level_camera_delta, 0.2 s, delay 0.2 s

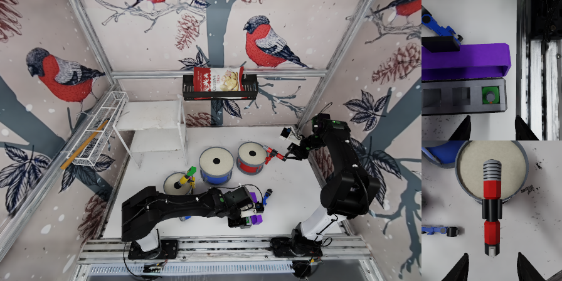R 369 657 484, -39 89 24, 52 0 85, 50. L 134 779 226, 49 87 2, 4 0 -100, 45. Camera 879, 0 76 65, 100 0 0

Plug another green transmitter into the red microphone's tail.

R500500500500500500501 L523537505501496500499
